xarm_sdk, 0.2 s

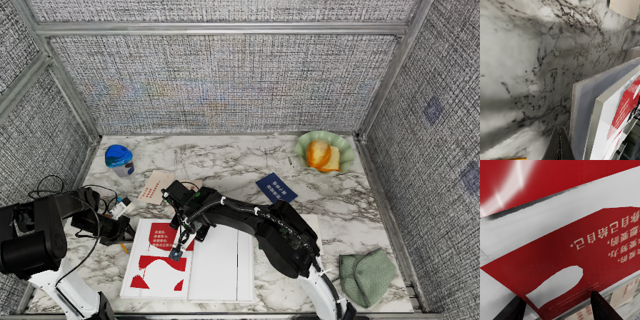R 274 117 56, 14 32 -94, 32 88 35, 64. L 257 286 31, -1 -63 -77, 0 -77 63, 0. Camera -124 -53 888, 64 0 -77, 0 -100 0
right.set_servo_cartesian([273.7, 117.5, 56.2, 159.7, 1.3, 159.6])
right.set_gripper_position(587)
left.set_servo_cartesian([256.9, 285.8, 30.9, 140.8, 0.3, -0.4])
left.set_gripper_position(0)

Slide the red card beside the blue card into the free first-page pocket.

right.set_servo_cartesian([266.7, 126.9, 62.1, 163.3, 0.3, 160.2])
left.set_servo_cartesian([256.8, 286.0, 31.0, 140.7, 0.3, -0.4])
